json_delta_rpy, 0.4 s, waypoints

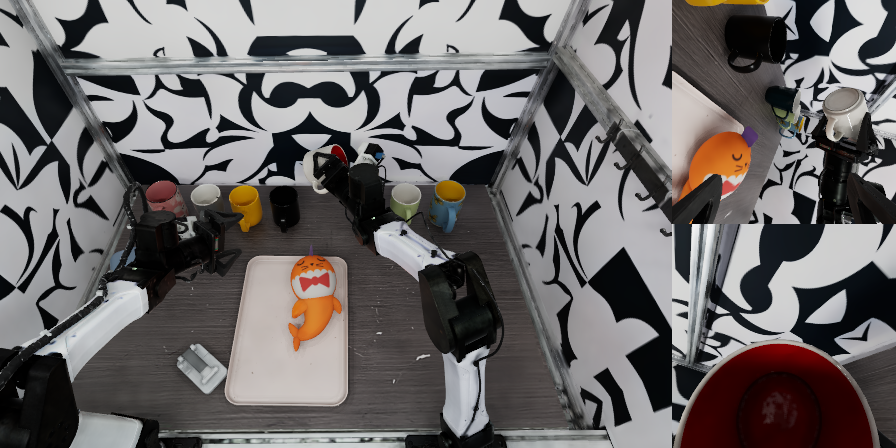R 565 -52 259, 89 45 -12, 16 -55 -82, 85. L 400 150 209, 68 -63 -38, 36 -18 92, 93. Camera -118 -64 897, 62 -1 -78, -1 -100 0

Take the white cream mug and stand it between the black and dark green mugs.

{"right": {"position": {"x": 39.8, "y": -3.8, "z": -38.4}, "rotation": {"roll": -24.7, "pitch": 3.5, "yaw": -6.0}, "grip": 0.69}, "left": {"position": {"x": 13.2, "y": 69.8, "z": -25.5}, "rotation": {"roll": 6.6, "pitch": 16.8, "yaw": 14.3}, "grip": 1.00}}
